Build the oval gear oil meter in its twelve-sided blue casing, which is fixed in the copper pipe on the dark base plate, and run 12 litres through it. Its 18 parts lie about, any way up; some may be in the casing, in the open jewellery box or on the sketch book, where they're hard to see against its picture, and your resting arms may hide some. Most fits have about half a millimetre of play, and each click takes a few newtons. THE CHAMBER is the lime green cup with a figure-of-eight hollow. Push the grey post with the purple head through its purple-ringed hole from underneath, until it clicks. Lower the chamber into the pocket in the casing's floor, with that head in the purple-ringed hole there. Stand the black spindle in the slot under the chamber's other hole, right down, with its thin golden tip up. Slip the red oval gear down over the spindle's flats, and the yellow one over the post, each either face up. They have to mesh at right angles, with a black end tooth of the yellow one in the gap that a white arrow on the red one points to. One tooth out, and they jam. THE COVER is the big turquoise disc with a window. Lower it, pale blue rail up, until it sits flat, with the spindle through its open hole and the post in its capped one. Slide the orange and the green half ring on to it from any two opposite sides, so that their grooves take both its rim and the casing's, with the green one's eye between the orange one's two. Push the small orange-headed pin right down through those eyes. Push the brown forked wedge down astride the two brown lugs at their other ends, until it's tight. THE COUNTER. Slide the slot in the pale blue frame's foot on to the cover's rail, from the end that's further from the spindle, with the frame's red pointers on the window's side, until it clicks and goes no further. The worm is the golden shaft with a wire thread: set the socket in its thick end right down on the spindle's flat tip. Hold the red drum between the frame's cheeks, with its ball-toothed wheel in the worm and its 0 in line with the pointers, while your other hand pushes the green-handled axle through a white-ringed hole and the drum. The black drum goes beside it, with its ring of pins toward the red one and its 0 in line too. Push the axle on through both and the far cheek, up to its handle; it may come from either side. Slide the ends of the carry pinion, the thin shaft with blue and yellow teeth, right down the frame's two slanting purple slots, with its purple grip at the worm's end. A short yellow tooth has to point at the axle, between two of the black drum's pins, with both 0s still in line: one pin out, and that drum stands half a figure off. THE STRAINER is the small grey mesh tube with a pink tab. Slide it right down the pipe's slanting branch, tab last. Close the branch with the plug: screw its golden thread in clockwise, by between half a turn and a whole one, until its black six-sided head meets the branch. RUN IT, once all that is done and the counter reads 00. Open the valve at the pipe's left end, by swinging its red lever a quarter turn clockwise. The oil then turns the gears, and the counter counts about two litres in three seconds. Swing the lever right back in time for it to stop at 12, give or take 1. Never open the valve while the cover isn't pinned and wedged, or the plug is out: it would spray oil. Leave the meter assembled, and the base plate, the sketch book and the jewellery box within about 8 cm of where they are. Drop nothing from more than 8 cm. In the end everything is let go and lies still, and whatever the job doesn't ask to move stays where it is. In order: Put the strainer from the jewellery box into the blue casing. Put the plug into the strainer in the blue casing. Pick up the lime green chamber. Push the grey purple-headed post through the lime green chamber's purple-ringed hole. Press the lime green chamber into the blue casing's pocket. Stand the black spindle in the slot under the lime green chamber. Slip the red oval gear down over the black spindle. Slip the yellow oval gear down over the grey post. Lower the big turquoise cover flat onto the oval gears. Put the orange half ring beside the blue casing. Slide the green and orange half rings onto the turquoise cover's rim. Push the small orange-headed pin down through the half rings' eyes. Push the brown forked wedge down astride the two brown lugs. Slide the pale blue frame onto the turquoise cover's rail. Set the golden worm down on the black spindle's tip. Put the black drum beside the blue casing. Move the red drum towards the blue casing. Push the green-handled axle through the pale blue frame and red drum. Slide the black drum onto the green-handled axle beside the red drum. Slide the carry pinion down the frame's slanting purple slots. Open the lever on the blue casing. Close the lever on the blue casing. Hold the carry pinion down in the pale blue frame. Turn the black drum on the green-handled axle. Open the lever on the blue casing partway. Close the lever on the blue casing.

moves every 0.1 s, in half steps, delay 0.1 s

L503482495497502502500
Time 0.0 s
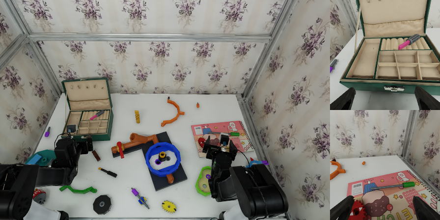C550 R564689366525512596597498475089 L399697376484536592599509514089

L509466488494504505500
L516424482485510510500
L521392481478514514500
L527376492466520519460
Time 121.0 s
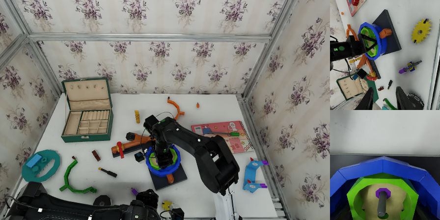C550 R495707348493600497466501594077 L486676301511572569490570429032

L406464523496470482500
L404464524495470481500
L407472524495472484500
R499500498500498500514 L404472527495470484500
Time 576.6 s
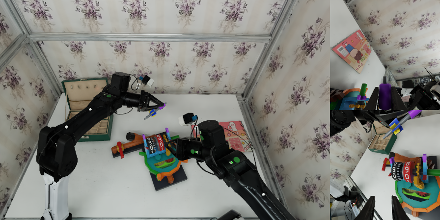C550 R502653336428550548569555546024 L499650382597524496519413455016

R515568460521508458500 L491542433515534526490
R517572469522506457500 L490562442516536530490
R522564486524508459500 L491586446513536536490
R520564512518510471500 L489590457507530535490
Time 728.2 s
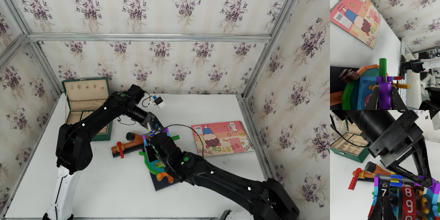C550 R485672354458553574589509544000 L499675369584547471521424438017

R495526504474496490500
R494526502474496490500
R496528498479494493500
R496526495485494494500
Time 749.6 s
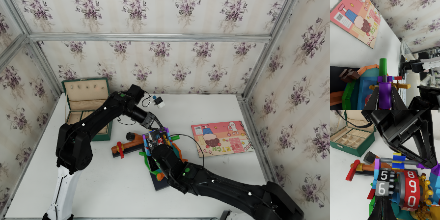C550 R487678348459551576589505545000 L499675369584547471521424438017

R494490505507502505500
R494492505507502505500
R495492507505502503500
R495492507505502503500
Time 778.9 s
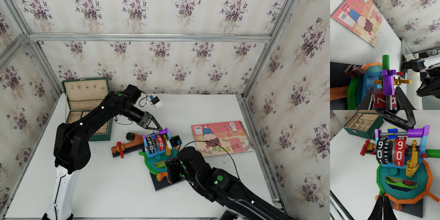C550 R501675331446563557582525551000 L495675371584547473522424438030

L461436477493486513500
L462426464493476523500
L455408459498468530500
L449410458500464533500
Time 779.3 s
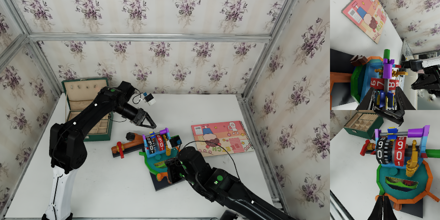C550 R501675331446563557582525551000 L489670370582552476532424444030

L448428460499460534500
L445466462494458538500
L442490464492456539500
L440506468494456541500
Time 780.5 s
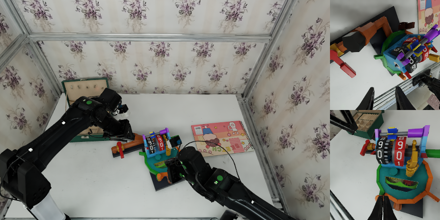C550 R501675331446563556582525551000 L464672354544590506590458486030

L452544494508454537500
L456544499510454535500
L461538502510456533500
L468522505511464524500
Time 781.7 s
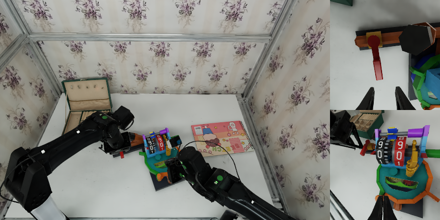C550 R501675331446563557582525551000 L455689351505599515597492525030

L487518503504482518500
L487510503504486515500
L487502503504490512500
L488496501505494509500
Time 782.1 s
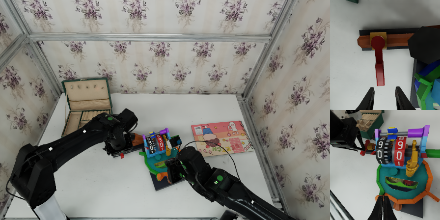C550 R501675331446563557582525551000 L454692352499599515595497531030

L490494500503496508500
L492494499503496508500
L492494499503496508500
L493494501504498505500
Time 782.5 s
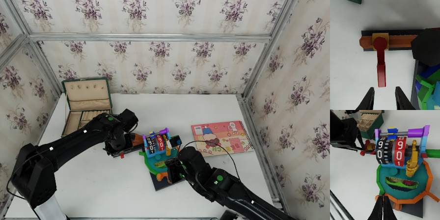C550 R501675331446563557582525551000 L454693352497599515595498532030

L496494501
L497494502
L498494501
L500494500
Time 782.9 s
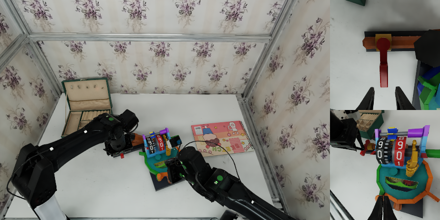C550 R501675331446563557582525551000 L453693352494599516594500533030

L500496500
L502496499
L502496499
L500496500
L500496500
L502496499
L502496499
L500496500
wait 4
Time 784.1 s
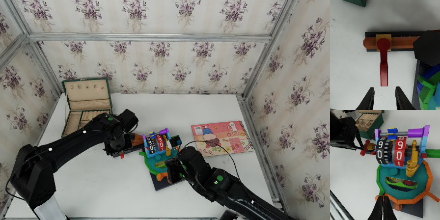C550 R501675331446563557582525551000 L453692352495598517594500533030

hold
L500518503
L498530507
L496538508
L497542505
L498538507
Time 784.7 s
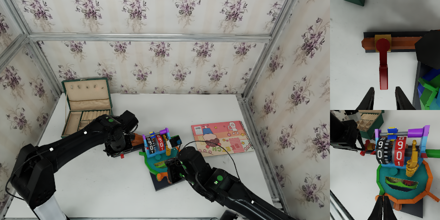C550 R501675331446563557582525551000 L453694352495598517595499533030

L496538508
L496536508
L497534505
L497536505
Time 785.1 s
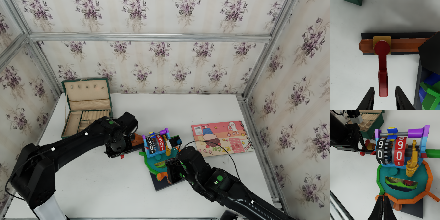C550 R501675331446563557582525551000 L453697353496598519595498532030

L495538504495498504500
L494538502494498505500
L493536501494498505485
L493534501494498505485
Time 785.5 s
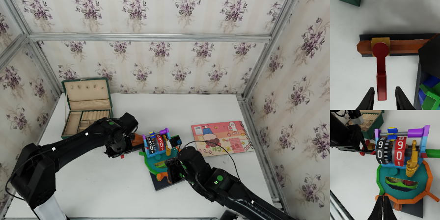C550 R501675331446563557582525551000 L453697353497598519595497532027

L492532499494498505492
L498530501494500502500
L498530501494500502500
L498526501
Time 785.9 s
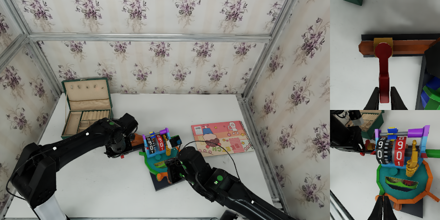C550 R501675331446563557582525551000 L452699353495598518594499533016

L500516500
L500506500
hold
hold
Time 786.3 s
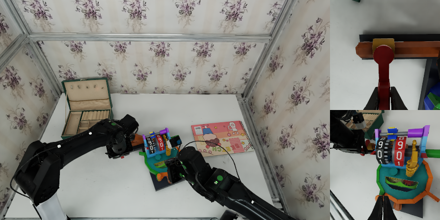C550 R501675331446563557582525551000 L452702353494598517594500533016

L493500495500516500500
L486500495500530500500
L479498493501544502500
L475486494503550500500
L468480495502552503500
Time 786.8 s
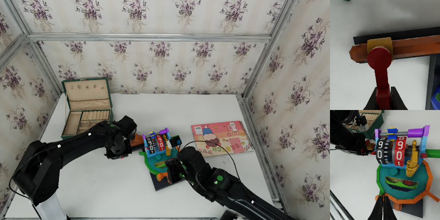C550 R501675331446563557582525551000 L451704353498599516598499520016

L466480496504554505500
L466480499504556505500
L467480500505556503500
L467480503505556503500
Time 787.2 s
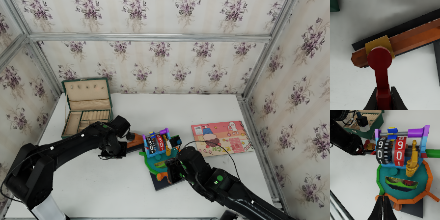C550 R501675331446563557582525551000 L448704352503599515600498495016

L467480506508556504500
L466480509508558504500
L467480510508558504500
L470480513508558504500
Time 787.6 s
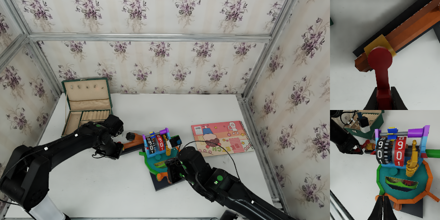C550 R501675331446563557582525551000 L444704353508599513595497469016

L470480516509556505500
L471480518509556505500
L472480519510556503500
L473480521508556504500
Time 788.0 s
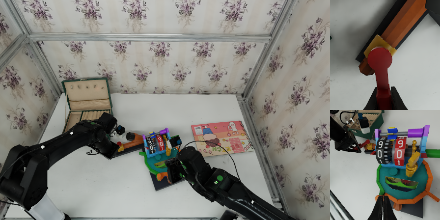C550 R501675331446563557582525551000 L441704354511599511583497445016

L474480523508558504500
L477480526508558504500
L478482527507558505500
L481482528507554505500
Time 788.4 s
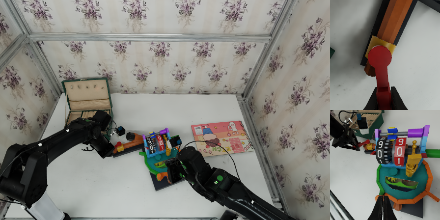C550 R501675331446563557582525551000 L437704356515598509566497425016

L484482528507550505500
L487482525507542502500
L488482527507540502500
L488482527507540502500
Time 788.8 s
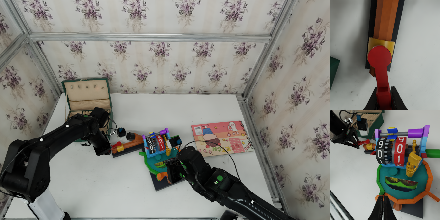C550 R501675331446563557582525551000 L435704359516599506547498412016

L490482526507538502500
L492482522507526502500
L495482517506516501500
L497482515506508501500
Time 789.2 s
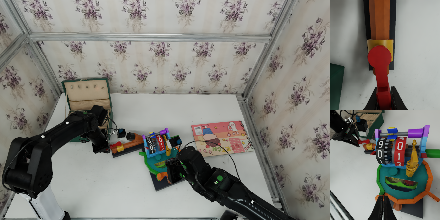C550 R501675331446563557582525551000 L434704361517599504533498406016

L497482512506506501500
L497482512
L497482512
L499482511
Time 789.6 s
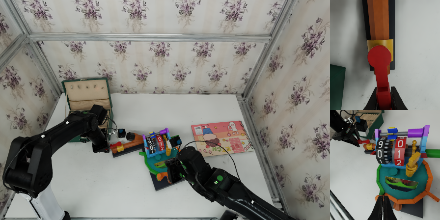C550 R501675331446563557582525551000 L434704361516599504530499405016

L497484510
L500490510
L501494507
L501494507
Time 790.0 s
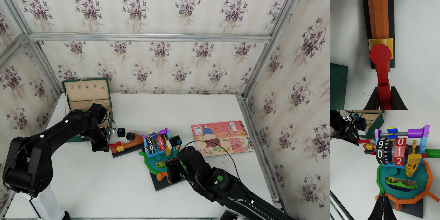C550 R501675331446563557582525551000 L434702362516599503529499404016

L501494507
L501494507
L501494504
L501496504
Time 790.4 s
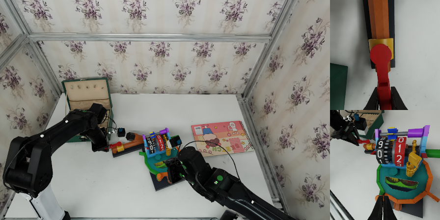C550 R501675331446563557582525551000 L434702362516599503529499404016

L501496504
L501496504
L501496504
L501496504
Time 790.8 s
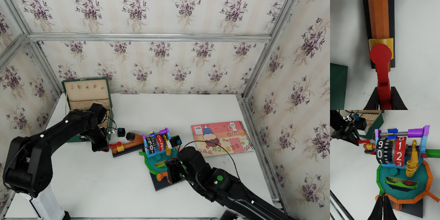C550 R501675331446563557582525551000 L434702362516599503529499404016

L501496504
L501496504
hold
hold
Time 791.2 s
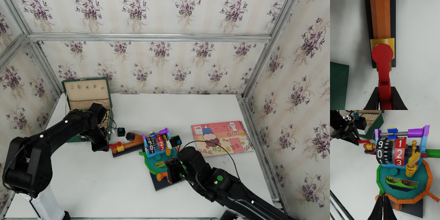C550 R501675331446563557582525551000 L434702362516599504529499404016

hold
hold
hold
hold
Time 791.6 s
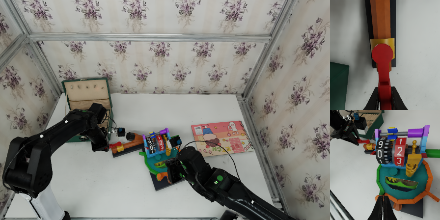C550 R501675331446563557582525551000 L434702362516599504529499404016

hold
hold
hold
hold
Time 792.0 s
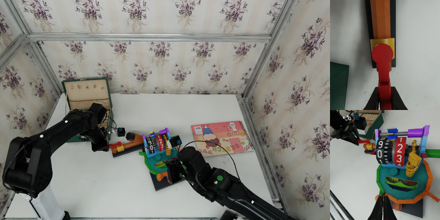C550 R501675331446563557582525551000 L434702362516599504529499404016

hold
hold
hold
hold
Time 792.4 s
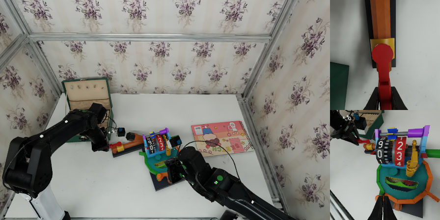C550 R501675331446563557582525551000 L434702362516599504529499404016

hold
hold
hold
hold
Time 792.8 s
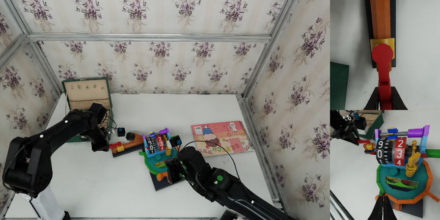C550 R501675331446563557582525551000 L434702362516599504529499404016

hold
hold
hold
hold
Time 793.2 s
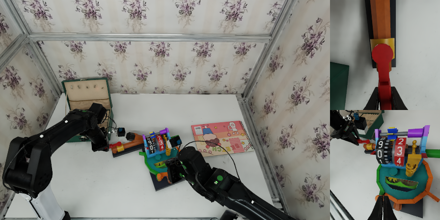C550 R501675331446563557582525551000 L434702362516599504529499404016

hold
hold
hold
hold
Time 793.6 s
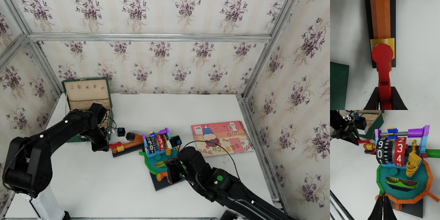C550 R501675331446563557582525551000 L434702362516599504529499404016

hold
hold
hold
hold
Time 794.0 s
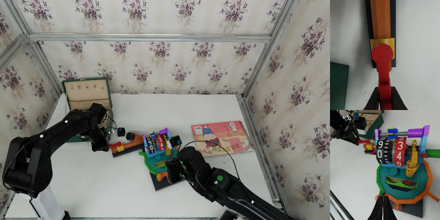C550 R501675331446563557582525551000 L434702362516599504529499404016

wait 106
L502500496500490500500
L504500492500482500500
L507500487500474500500
L506506482498472501500
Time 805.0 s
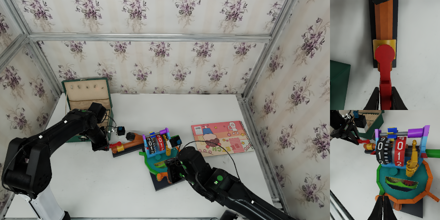C550 R501675331446563557582525551000 L434701362517598506534500406016

L506516472494462502500
L504526463490454503500
L507530457488446504500
L507532454485442504500
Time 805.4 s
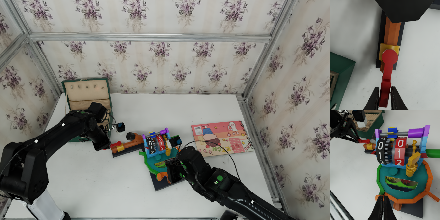C550 R501675331446563557582525551000 L436698363517598513549503413017

L510532451484438502500
L513532452486438501500
L517532454486438501500
L518532455486438498500
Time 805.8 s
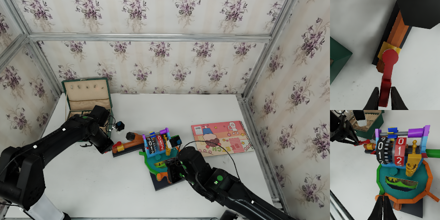C550 R501675331446563557582525551000 L437698360513598517570503429017

L522532457486438498500
L524532459486438498500
L526532462488438497500
L527532463488440497500
